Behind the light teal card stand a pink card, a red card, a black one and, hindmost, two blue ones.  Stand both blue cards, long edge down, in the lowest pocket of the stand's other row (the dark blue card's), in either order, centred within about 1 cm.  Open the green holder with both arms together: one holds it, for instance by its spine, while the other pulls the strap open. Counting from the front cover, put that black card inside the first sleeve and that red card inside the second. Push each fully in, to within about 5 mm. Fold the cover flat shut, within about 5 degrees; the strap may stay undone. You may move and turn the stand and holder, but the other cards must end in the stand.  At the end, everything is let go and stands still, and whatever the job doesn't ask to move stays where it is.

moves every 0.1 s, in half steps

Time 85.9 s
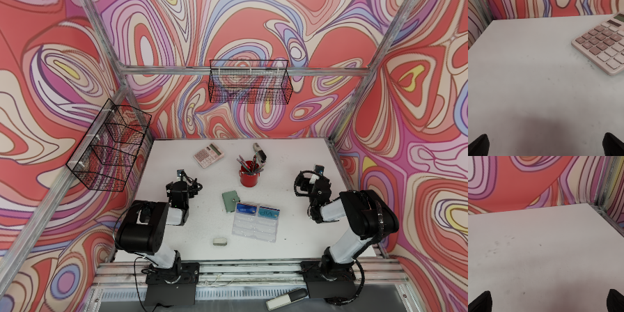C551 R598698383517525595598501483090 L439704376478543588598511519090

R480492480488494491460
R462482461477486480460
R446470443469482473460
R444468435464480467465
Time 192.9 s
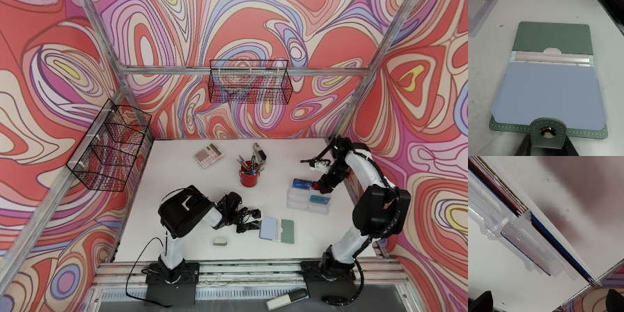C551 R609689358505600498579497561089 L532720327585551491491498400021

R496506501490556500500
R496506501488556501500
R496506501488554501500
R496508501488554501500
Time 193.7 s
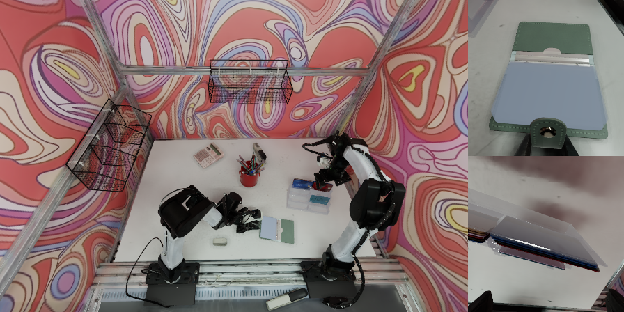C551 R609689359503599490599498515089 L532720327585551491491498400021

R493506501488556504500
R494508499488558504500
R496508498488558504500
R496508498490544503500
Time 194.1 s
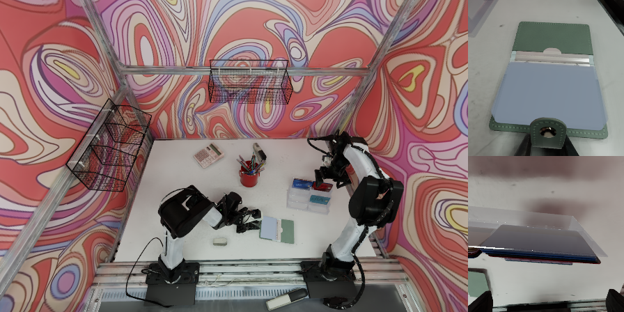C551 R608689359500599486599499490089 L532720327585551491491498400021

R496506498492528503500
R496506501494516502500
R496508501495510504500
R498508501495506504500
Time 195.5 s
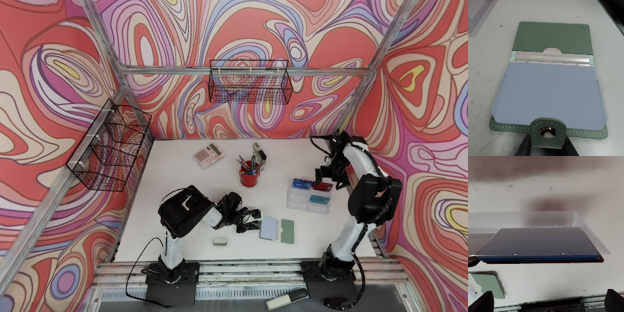C551 R608690359497599484598500480085 L532720327585551491491498400021

R504502518518500496489
R505504519522500496489
R505502519524500494489
R506492524528500494489
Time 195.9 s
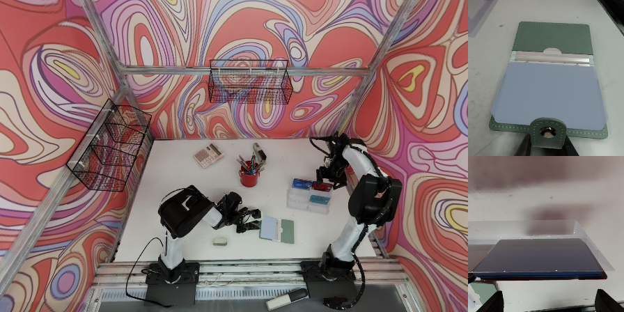C551 R608693361498599488598500480070 L532720327585551491491498400021

R506486528532500493489
R506488528532500493489
R506490528531500491489
R508490529531500491489
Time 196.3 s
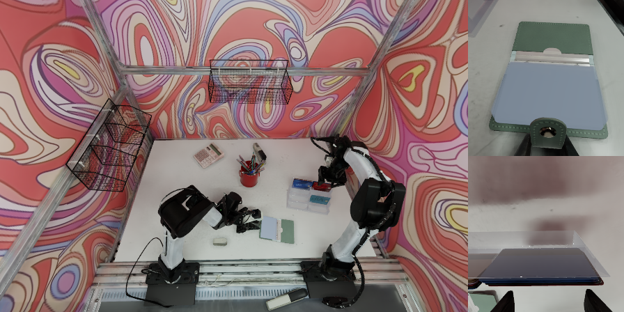C551 R608693363499600498598500480053 L532720327585551491491498400021

R507488525525500493489
R506486521521498494489
R505488516516498495489
R504492512514498495489
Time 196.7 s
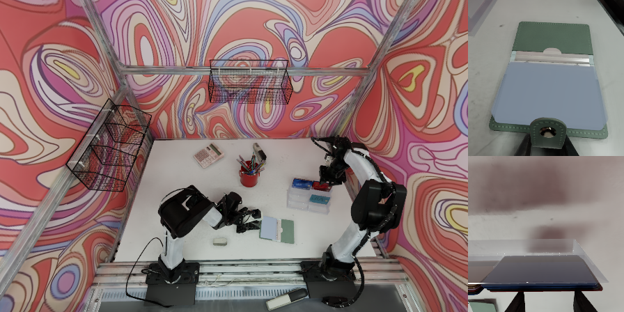C551 R609693364500600502598500480037 L532720327585551491491498400021

R505494509514500495489
R505496509514500495489
R505496509514498495489
R504494512514498495489
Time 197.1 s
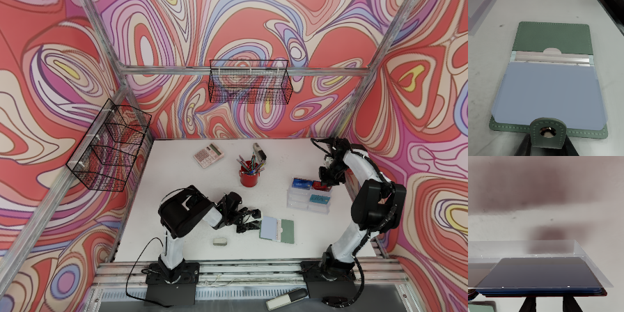C551 R609695364500600502598500480022 L532720327585551491491498400021

R504490512514500495489
R504488512514500495490
R503488508514498495492
R502488506514498495495
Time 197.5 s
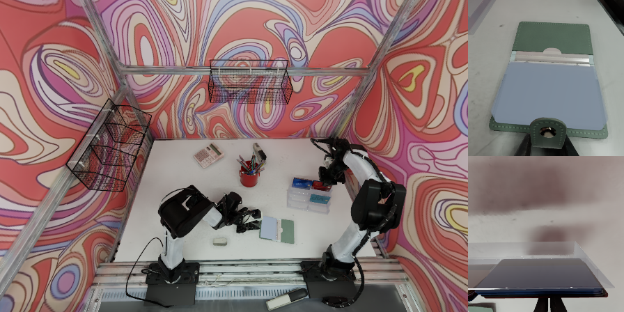C551 R609695364500600502598500480003 L532720327585551491491498400021

R502488503512498496495
R501486504512498496500
R500488503510498497500
R500490500508498497500
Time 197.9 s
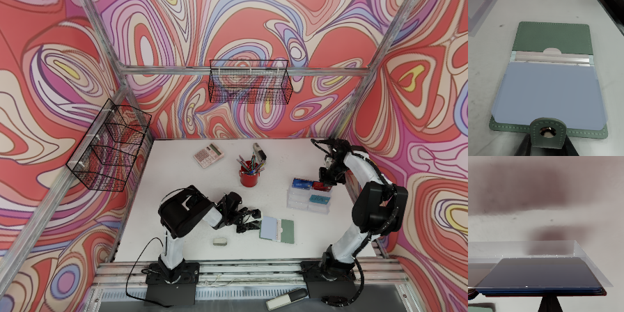C551 R609694363500600504598500480000 L532720327585551491491498400021

R500490497508498497500
R500490497508498497504
R497492490508498497500
R496490485508498497500
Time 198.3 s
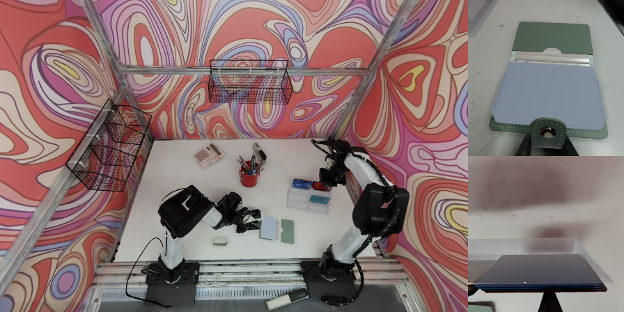C551 R608694362500600505598500480000 L532720327585551491491498400021

R496490482508498497500
R498490484508500497500
R498492491508500497500
R499494496506500498500
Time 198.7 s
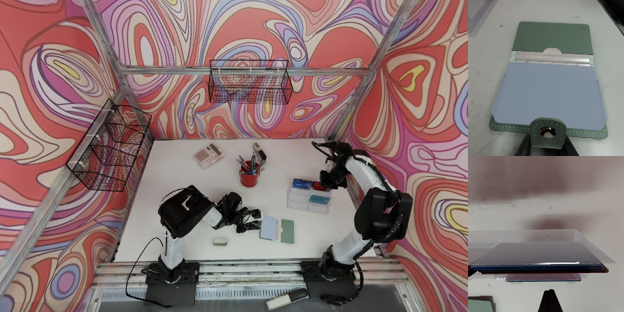C551 R608694359500600505598501480000 L532720327585551491491498400021

R501496502506500498500
R500496503506500498500
R498496501506498498500
R500496500508498497500
R500484500505500496500
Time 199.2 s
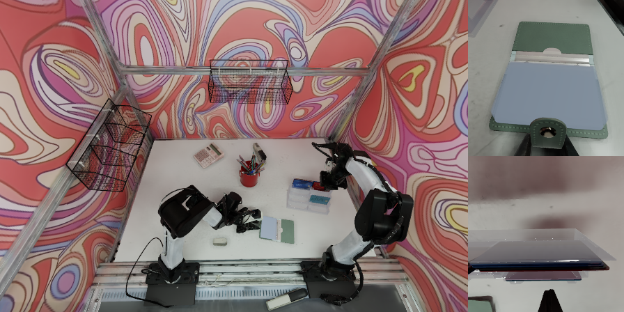C551 R608694358501600506598501480000 L532720327585551491491498400021

R501474502
R501478502494500499540
R501480502488500501540
R501488502481500502540
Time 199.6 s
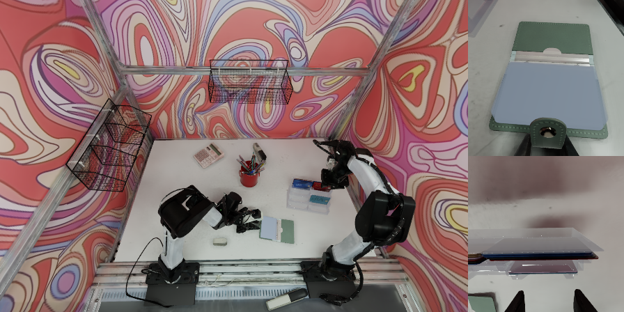C551 R608690359501600507598500479042 L532720327585551491491498400021

R500502497472500504540
R498510491466498506540
R499508488466500506524
R497504487468498507508
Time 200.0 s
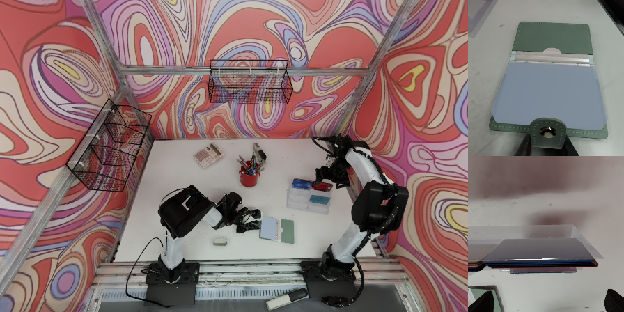C551 R608690361499600496598500479088 L532720327585551491491498400021

R496504485468498507500
R498504484474498505500
R496506482480498503500
R496506482485498504500
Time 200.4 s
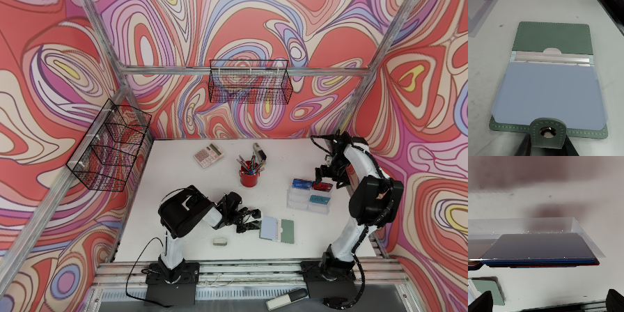C551 R608690360498599488598499480089 L532720327585551491491498400021

R499504488488498501500
R499506493490498503500
R498506494491498502500
R499506496491498502500
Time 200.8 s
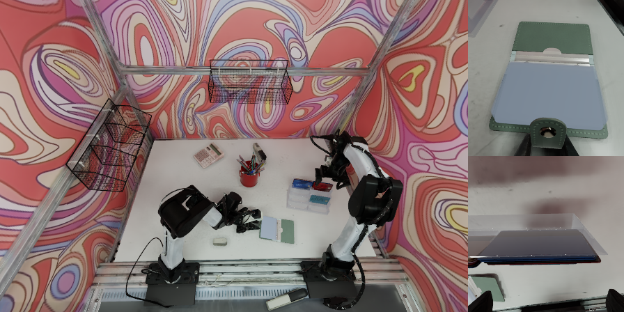C551 R608690359498599485598499480089 L532720327585551491491498400021

R499504496
hold
hold
hold
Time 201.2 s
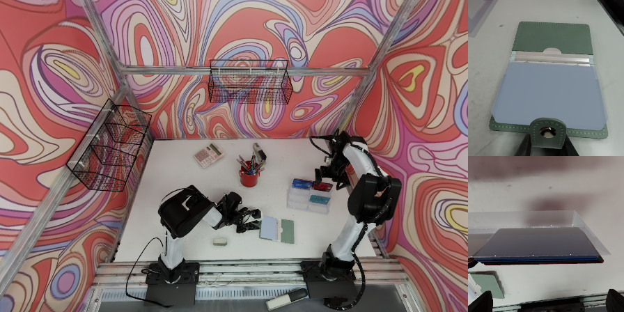C551 R608690359497598483598499480089 L532720327585551491491498400021

hold
hold
hold
R501502507507500499494
R503502513513502497494
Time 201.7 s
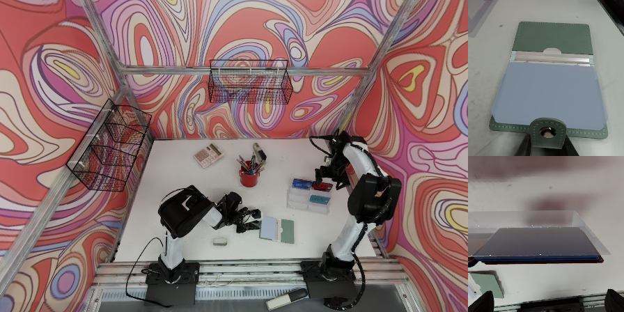C551 R608690359497599483598499480085 L532720327585551491491498400021

R504504518518502496489
R505504519522502496489
R503498520526502495489
R506490524531502494489
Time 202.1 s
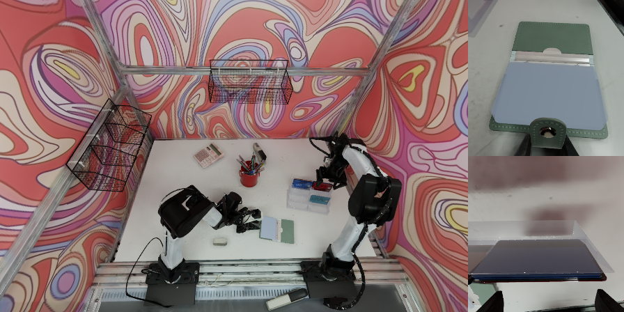C551 R608693360498599487598499480072 L532720327585551491491498400021

R505486526532502493489
R506488528532500493489
R506492528531502494489
R506492528531502494489
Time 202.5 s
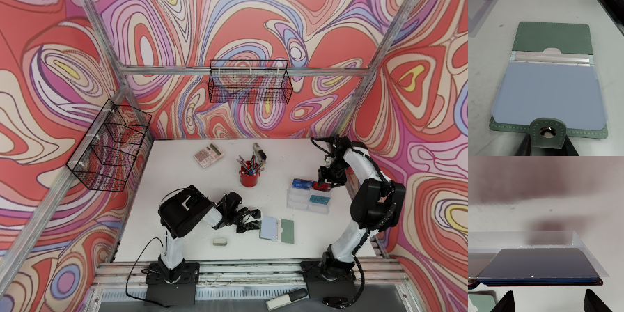C551 R609693362500600497598500480053 L532720327585551491491498400021

R504492525526500495489
R504492522521500494489
R504494518516500495489
R503496513515500496489
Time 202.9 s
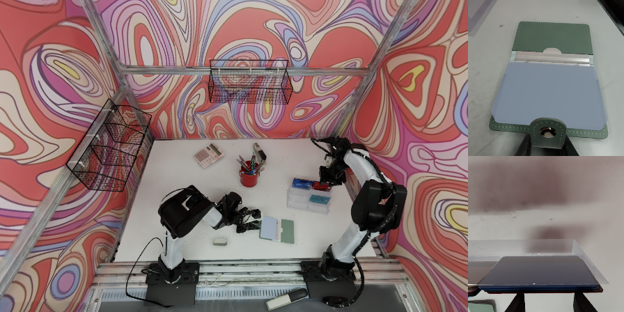C551 R609693364500600502598500480039 L532720327585551491491498400021

R503498510513502497489
R503496510513502497489
R501492512513500497489
R501490512513500497489
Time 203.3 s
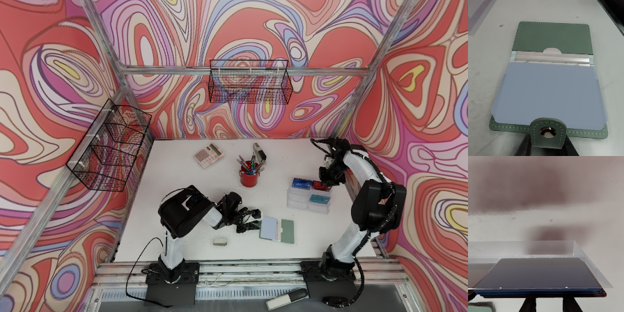C551 R609695364501600502598500480020 L532720327585551491491498400021

R501490512513500497489
R503490510513500497490
R503490510512500496492
R502488509510500497495
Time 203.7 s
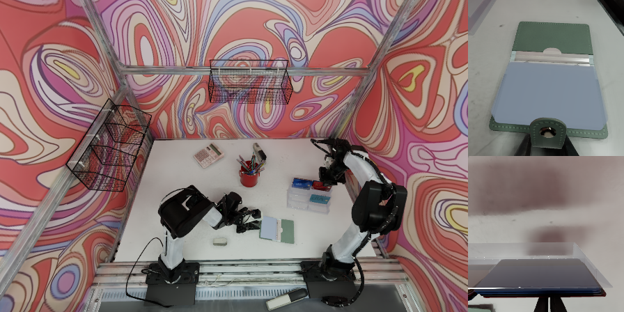C551 R609694364501600505598500480003 L532720327585551491491498400021

R502490509509500498495
R502496506
hold
hold
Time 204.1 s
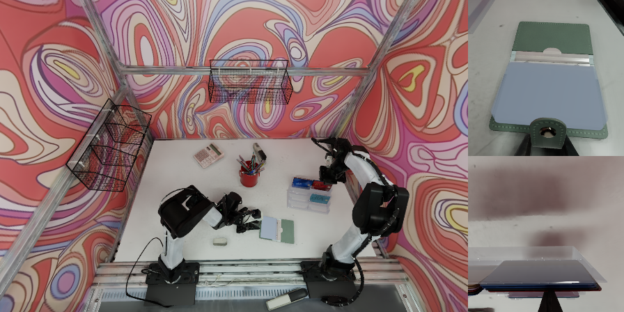C551 R609693365502600508598500480000 L532720327585551491491498400021

hold
R499502498497500500504
hold
R499502496
R499502493
R500502490
R499502488
R499500488
R497496490
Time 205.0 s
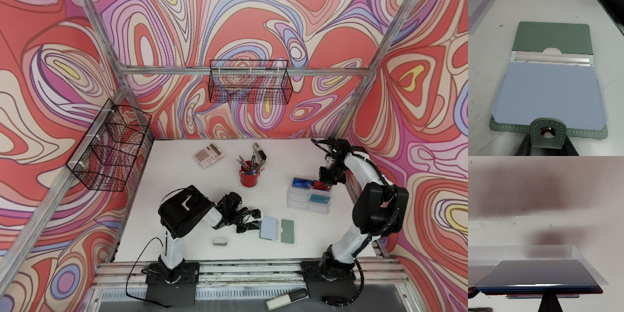C551 R609694365502600507598500480000 L532720327585551491491498400021

R497494490
R499496488
R499496488
R499496488
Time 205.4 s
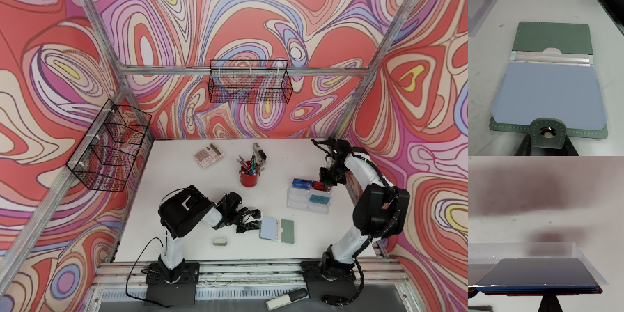C551 R609694363502600507598500480000 L532720327585551491491498400021

R498492494493502501500
R499488496485502504500
R499484496476502506500
R500490497469500506500
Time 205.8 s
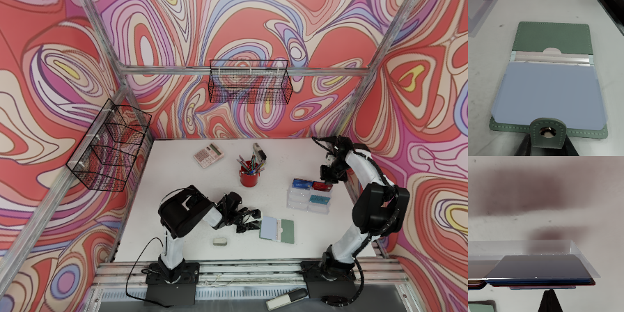C551 R609691365501600505598500480000 L532720327585551491491498400021

R497504492472500506500
R497510490476500506500
R498508491484502505500
R500504500487502503500
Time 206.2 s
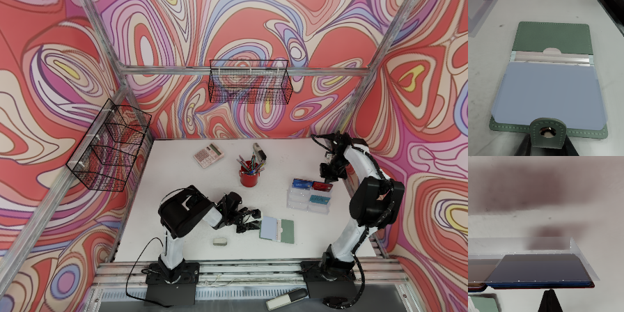C551 R609691366500600498598499480000 L532720327585551491491498400021

R500506500490502503500
R500508497490502503500
R498512494490502503500
R498514494491502502500
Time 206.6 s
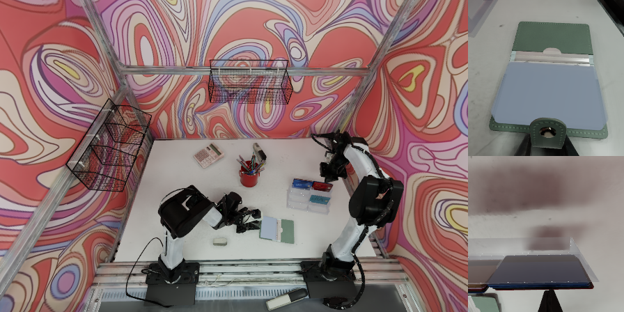C551 R609691366500600497598499480000 L532720327585551491491498400021

R499514496491502502500
R498516494491500502500
R498518494491500502500
R497522492491502502500
R497522490490502503500
R497520492490502503500
R498518494492500503500
R498516494492500503500
R498518494492502503500
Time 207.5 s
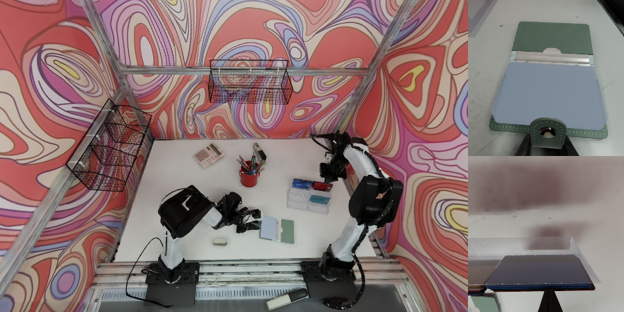C551 R609691366500600496598499480000 L532720327585551491491498400021

R498516494491502502500
R498512494494502502500
R499506496
R499506496
R499506496
R499506496
R500506497
R500506497
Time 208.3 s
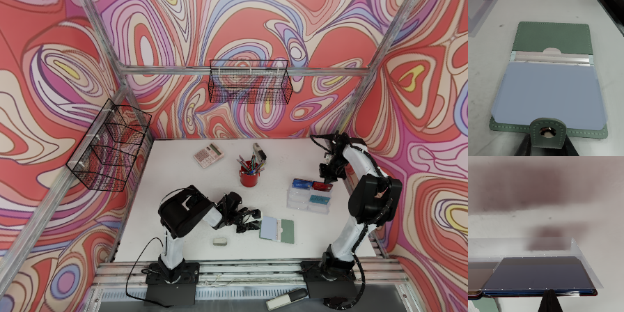C551 R609692366500600495598499480000 L532720327585551491491498400021

R500506497
R500506497
R499506498
R499504496
R498504494
R498504491
R497504490
R497504487
R498504484
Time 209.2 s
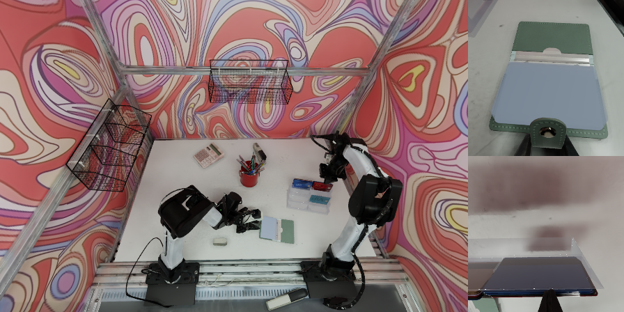C551 R609692366499600496598500480000 L532720327585551491491498400021

R495504481
R496502478
R495504474493500501500
R494504472493500501500
